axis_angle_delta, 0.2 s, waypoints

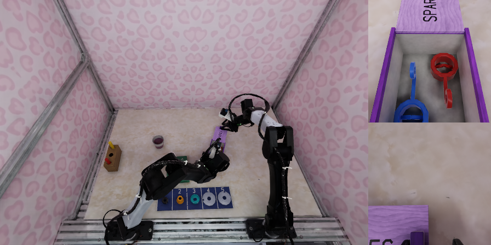R 537 -179 62, 24 66 -71, 94 -34 1, 35. L 345 -105 36, 77 -27 -58, -34 -94 0, 82. Camera -115 61 884, 64 0 -77, -1 -100 -1

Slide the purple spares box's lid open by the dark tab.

right position: -0.8 -0.4 2.0; rotation: 0.16 0.83 0.54 1.4; gripper: 3.6
left position: 0.2 0.3 0.0; rotation: 0.11 0.02 0.99 0.5; gripper: 7.4
